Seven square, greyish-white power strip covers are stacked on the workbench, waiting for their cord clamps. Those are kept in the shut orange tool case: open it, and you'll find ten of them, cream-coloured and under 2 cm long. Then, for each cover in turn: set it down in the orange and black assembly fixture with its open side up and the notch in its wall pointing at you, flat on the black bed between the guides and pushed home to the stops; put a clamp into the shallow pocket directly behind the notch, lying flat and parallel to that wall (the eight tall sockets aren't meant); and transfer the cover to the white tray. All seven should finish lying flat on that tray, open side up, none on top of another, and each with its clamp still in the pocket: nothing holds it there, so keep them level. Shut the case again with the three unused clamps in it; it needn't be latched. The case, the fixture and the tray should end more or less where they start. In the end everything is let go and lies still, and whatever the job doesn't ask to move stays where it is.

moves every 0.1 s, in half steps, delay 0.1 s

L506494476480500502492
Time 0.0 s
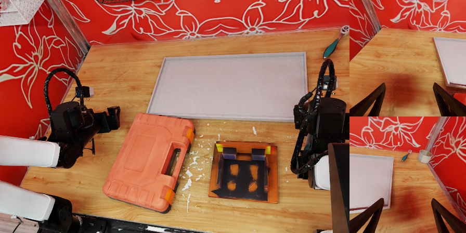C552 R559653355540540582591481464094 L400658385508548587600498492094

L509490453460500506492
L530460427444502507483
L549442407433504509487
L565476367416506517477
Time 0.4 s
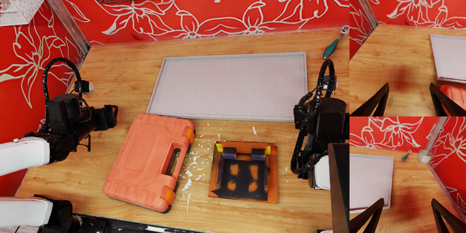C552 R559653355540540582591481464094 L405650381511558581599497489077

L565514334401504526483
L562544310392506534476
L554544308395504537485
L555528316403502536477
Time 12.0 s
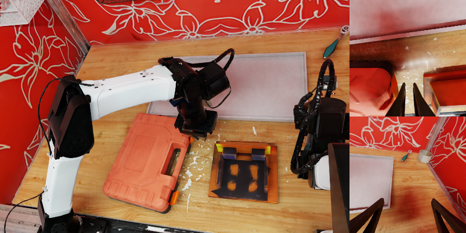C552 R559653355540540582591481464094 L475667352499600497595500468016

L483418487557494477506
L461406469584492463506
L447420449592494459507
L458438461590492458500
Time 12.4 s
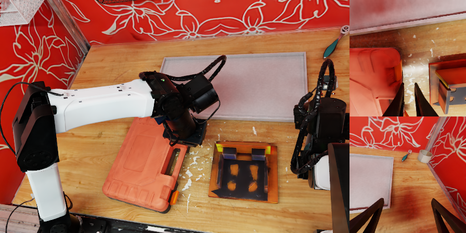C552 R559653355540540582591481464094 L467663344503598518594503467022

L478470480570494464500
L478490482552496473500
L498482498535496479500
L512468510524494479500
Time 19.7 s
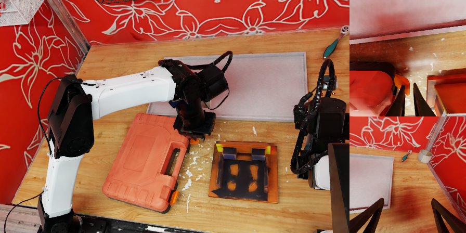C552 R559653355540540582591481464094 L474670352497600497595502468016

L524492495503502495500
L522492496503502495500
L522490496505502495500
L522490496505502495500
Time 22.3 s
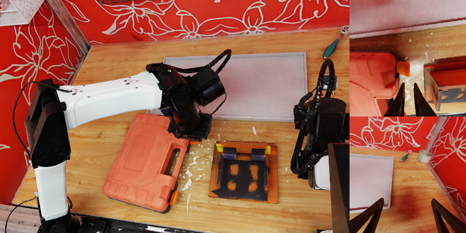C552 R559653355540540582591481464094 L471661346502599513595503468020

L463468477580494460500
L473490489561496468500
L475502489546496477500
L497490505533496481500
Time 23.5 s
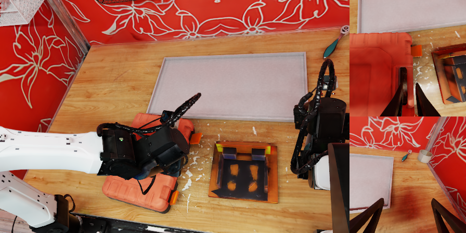C552 R559653355540540582591481464094 L459659337518584552594501467025

hold
hold
L500504498
L500504498
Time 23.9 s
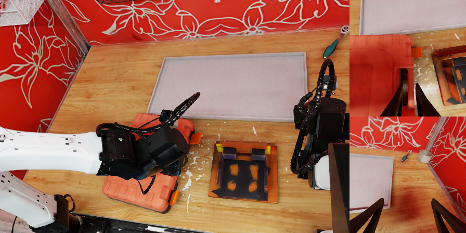C552 R559653355540540582591481464094 L459659337518583553595501467025

L500504498
L500504498
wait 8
L509514504500500498500
L518526511501500496500
L516534511
L512534508
L505526505500500498500
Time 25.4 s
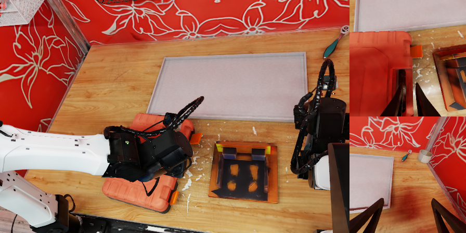C552 R559653355540540582591481464094 L460663337517583553595501467025

L503520504
L505512503
L503506504
L505502503
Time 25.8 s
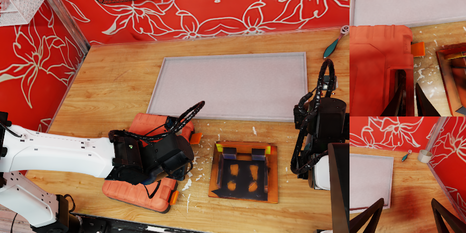C552 R559653355540540582591481464094 L460666337517583553595501467025

L505500503
L503500504
hold
hold
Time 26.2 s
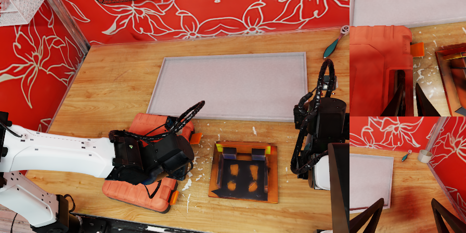C552 R559653355540540582591481464094 L460666338518583553595501467025

hold
hold
hold
hold
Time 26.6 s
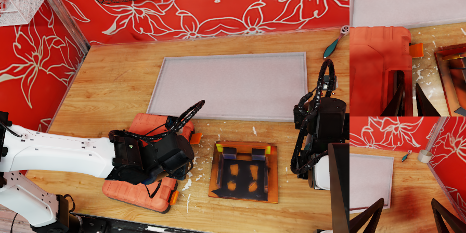C552 R559653355540540582591481464094 L460666338518583553594500467025

hold
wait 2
L500502500500500502495
L498502500500500502495
L498502500500500500494
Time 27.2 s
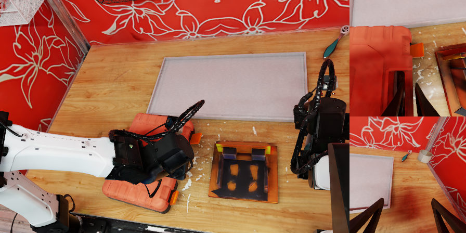C552 R559653355540540582591481464094 L460667338518583553594501467022

L498500500500500500494
L500500500500500500494
L500498502500500500494
L502498500500500500494
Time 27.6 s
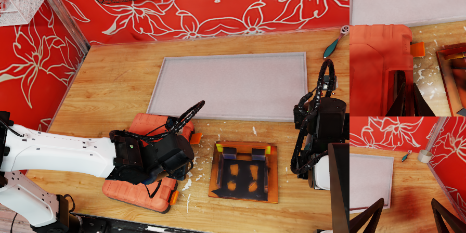C552 R559653355540540582591481464094 L460667338518583553594501467015

L502498500500500498495
L504494499497502496495
L505488497496502493507
L505478497493502485500
L505466497492502479500
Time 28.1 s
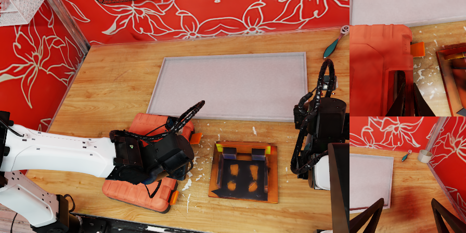C552 R559653355540540582591481464094 L460667338518583552594500467015

L505450497488504472500
L506436499489502465500
L509426504492500461500
L509424506494498460500
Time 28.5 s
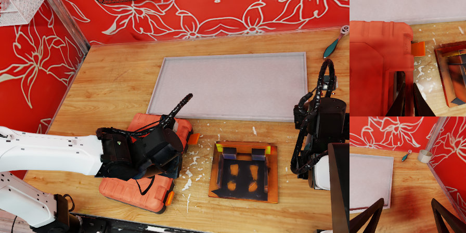C552 R559653355540540582591481464094 L458665337525585546594491466016

L512430510497496466500
L511436512500494469500
L514446511503494475500
L516452509506496476500
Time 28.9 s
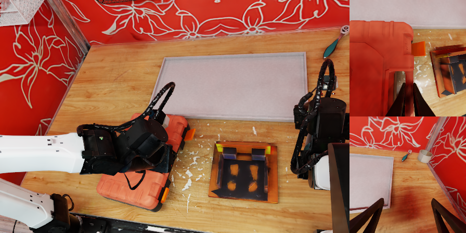C552 R559653355540540582591481464094 L456660337532585542593481467015

L520456508506496480500
L520458510506496480500
L520456510506496480500
L520456510506494480500
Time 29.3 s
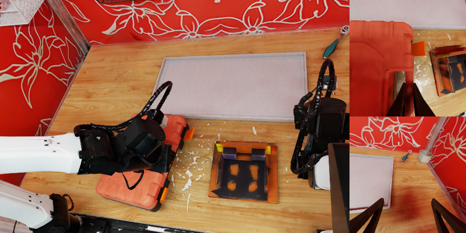C552 R559653355540540582591481464094 L456660337533584542592480467015

L522458510506496480500
L522464510505496483500
L518478509504498489500
L513492506
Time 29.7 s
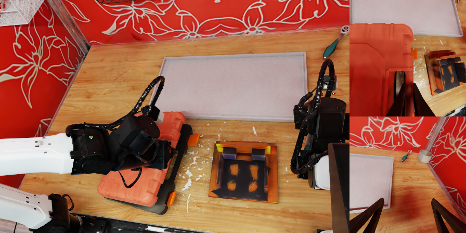C552 R559653355540540582591481464094 L457655338538581544592474469015

L513494506
L513494506
L513494506
L511494506
L509496504
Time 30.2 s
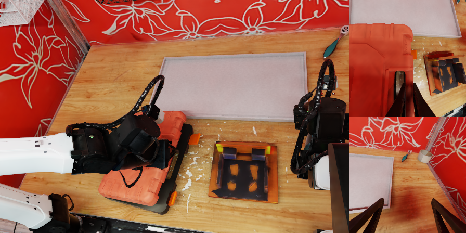C552 R559653355540540582591481464094 L458655338539581544591473469015

L502498502
hold
hold
hold
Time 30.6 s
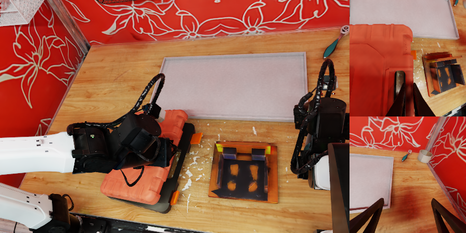C552 R559653355540540582591481464094 L459654338539580545591472469015

R511502482492524510500 L497484496496504489500
R521502463481548518500 L495466495489506478500
R522468459479574529492 L487450496485506466500
R524436458482592532492 L480446494482508463500
R520430449477602537489 L473454489482508463500
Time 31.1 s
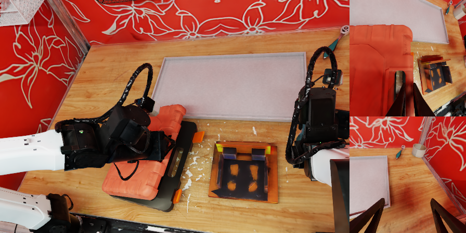C552 R559648354551548572584488448089 L458648340548577542587461471015

R521446429465606540493 L471460487481510465500
R521468408452608544490 L471464485481510465500
R516476395442608546493 L469464486480512463500
R516470387449610551491 L468464484480512463500
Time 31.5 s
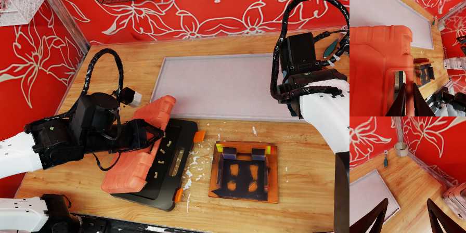C552 R561635355563564544556501417075 L454639342562568538578443474016

R517460380457614551494 L468464484480512461500
R523464377478614555491 L468466484482514461500
R523474377495608556493 L468466484482514459500
R521488378505602554490 L466466484481514457500
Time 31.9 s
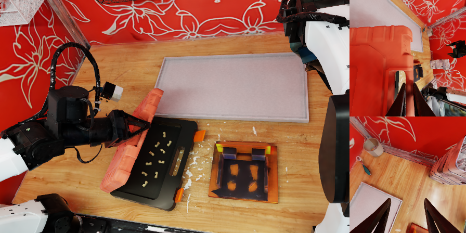C552 R565627349556582509509504400064 L447632344574558534566428479016

R517488393513598555493 L467466486481516457500
R518484407519596553491 L465468487483516456500
R515480413523594553494 L465468487483516456500
R515476420524590548491 L464470485483516454500
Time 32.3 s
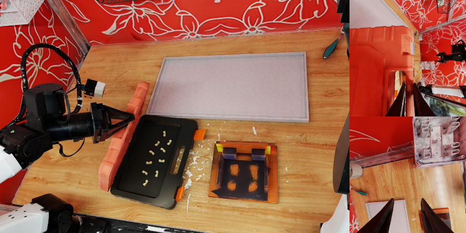C552 R573626336533594495457510410052 L440627348584544532551415484016

R511474422525588546494 L462470485483516454500
R512480424522580540492 L460470485485516454500
R512486426518574537495 L461472487485516454500
R504488440512554528495 L462484491484512458500
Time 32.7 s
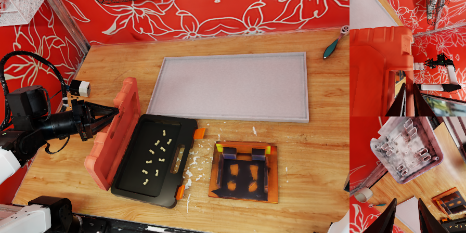C552 R581624326512599500419509442042 L431623351590530532534407490016

R497492452504538522500 L464494495483508465500
R486492468501520514500 L481496487487510474500
R479492476498508511500 L496496478488512480500
R475492478496504509500 L505498475491514485500
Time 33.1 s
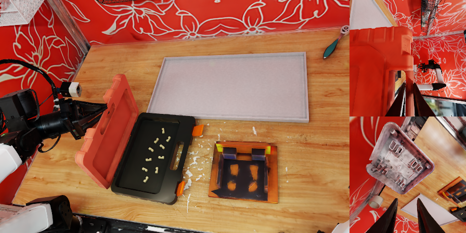C552 R585623322505600504409506460039 L425622354592520533523403494016

R477492478493502507500 L507500472491514485500
R477492478493502507500 L509502472489514488500
R479492476493502507500 L508502470489514488500
R480492480495500505500 L508500470489514488500
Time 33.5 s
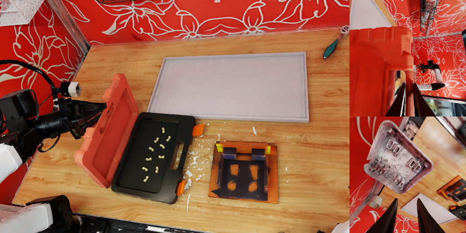C552 R584623321503600504408504460039 L424621354592518533522403494016

R487494484 L509500472492514489500
R492498491 L511498471492514489500
R497502496 L511496473492514491500
L508496478495510493500
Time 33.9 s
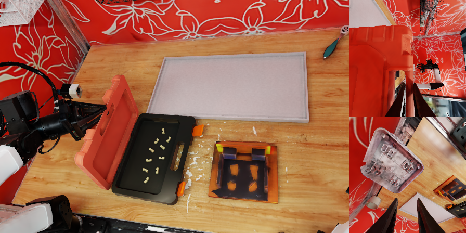C552 R582622319502600503408502460039 L425622353594516531519402495016

R502504500 L505496485495508497500
R502504502 L502500491
R502504502 L501500496
R502504502
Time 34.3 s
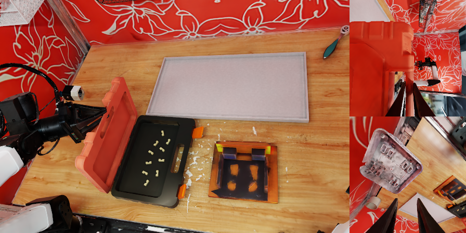C552 R581622319501600502408502460039 L425621351595514527516401496015

R502504502
R502504502 L499498504
R502504502 L499498506
L499496506
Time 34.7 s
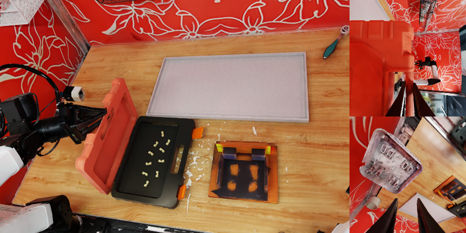C552 R581622319501600502408502460039 L426622350595515526516401497015

L499496506
L499498506
L499500506
L497500507
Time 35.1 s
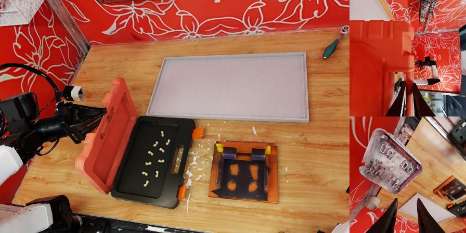C552 R581622319501600502408502460039 L426621350595515526516401497015

L497500507
L499500506
L499500504
L499500504
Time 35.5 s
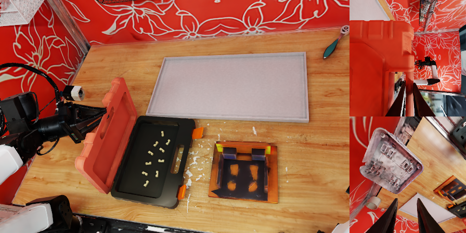C552 R582622319501600502408502460039 L426621350596515526516401497015

L499500504
L499500504
L499500504
L496502503500498500509
L494502499502500500500
L485504499499502496500
L477504498498502492500
L469504500500502490500
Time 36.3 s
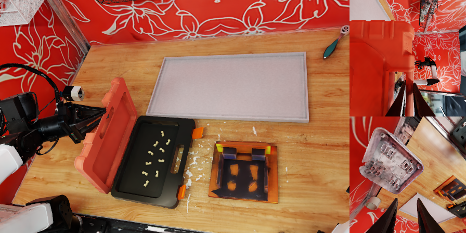C552 R582622319501600502408502460039 L425622351595514526515401498016

L467502496502502489500
L465502497503500493500
L465502497503498495500
L469504500504496497500
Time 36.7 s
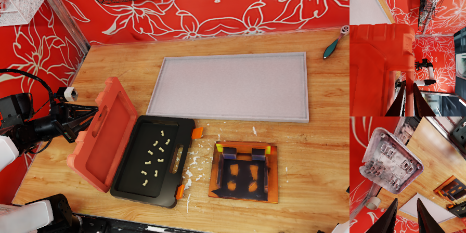C552 R582622319501600502408502460039 L419622353595512529512401500016

L475504499505496497500
L486502493
L494502489
L500502488
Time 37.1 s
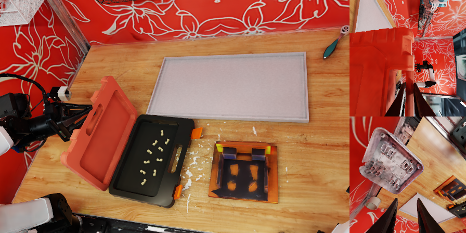C552 R582622319501600502408502460039 L415622355594512532513401499017

L500502488
L500502488
L500502488
L502502489
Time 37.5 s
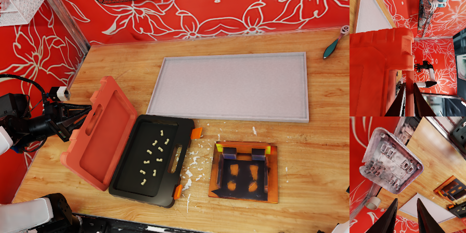C552 R582622319501600502408502460039 L415622355594512532513401498017

L502502489
L502502491
L502502491
L503502493495502497500
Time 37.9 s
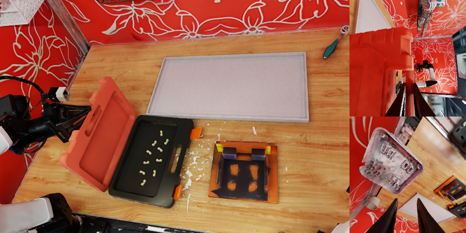C552 R582622319501600502408502460039 L414622354594511532513401497016

L503502495495502497500
L504502497
hold
hold
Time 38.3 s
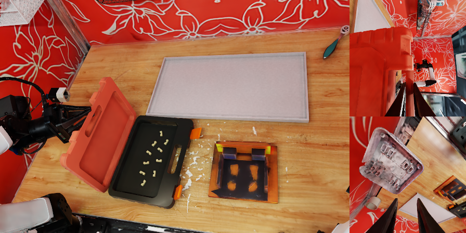C552 R582622319501600502408502460039 L414622354594510532512401497016

hold
R506512489498508502500 L495502497
R512524477496516503500 L491502496
R512532477498514502500 L484502499500496500500
R510530488502508498500 L478504504500492502500
R506524501505502495500 L473506509503488505514
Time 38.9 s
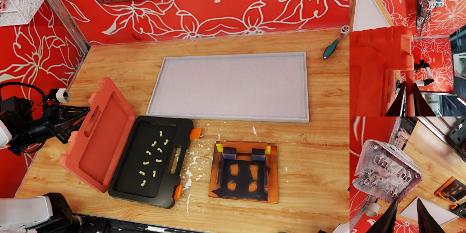C552 R583627316498600499406497466039 L413622354595508531509400498016

R505518505507500493500 L471506516504486509509
R503514504507500493500 L467510519507484513510
R498512498505500495500 L465514521507482515500
R498502500505500495500 L465516519507480517500
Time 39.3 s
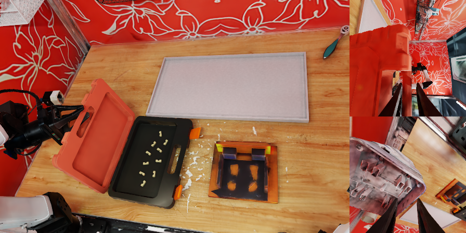C552 R583633315497600498406496466039 L410621355593506537507400499029

R500494502505500495500 L465520517510480518500
R503486504505500495500 L468520514510480518500
R500486502505500495500 L470520514510482518500
R500486502505500495500 L468524512510484520500
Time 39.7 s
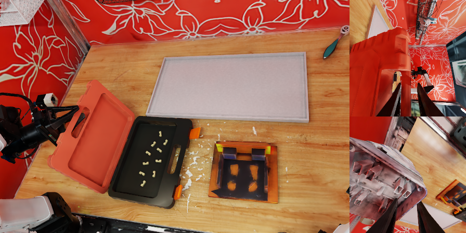C552 R583635315497600498406496466038 L406623356589507545509400499031

R500486502505500495500 L462528514508484519500
R500488500505500495500 L460528516508484519500
R500490500 L463526518505488517500
R500496500 L474518515506492519500
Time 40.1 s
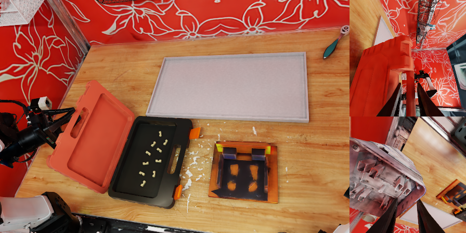C552 R583633315499600500406499466038 L401625357586508551511401497031

L482516512505494517500
L489514506503496518500
L489514506503496516500
L489514506501496516500
